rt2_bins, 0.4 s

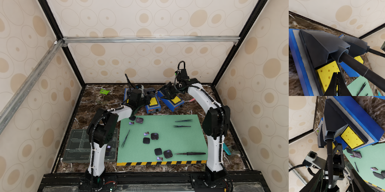R 483 -67 189, 24 72 -65, -57 -44 -70, 47. L 501 4 119, 66 -61 -43, -25 -73 64, 0. Camera -118 64 898, 63 -2 -77, -2 -100 1

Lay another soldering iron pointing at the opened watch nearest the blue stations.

0 128 129 128 128 128 128 122 128 128 128 128 128 128 255
